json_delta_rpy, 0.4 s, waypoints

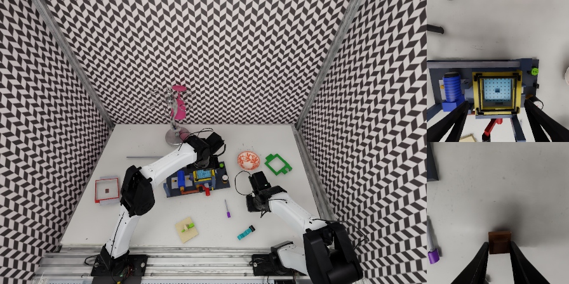R 225 -240 28, 26 3 -96, 8 -100 -1, 36. L 376 -6 102, 29 4 -96, 17 -98 1, 89. Camera -107 -60 880, 63 0 -77, 0 -100 -1

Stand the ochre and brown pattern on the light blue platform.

{"right": {"position": {"x": -0.2, "y": -0.2, "z": -0.5}, "rotation": {"roll": -0.1, "pitch": 0.1, "yaw": 0.0}, "grip": 0.34}, "left": {"grip": 1.00}}
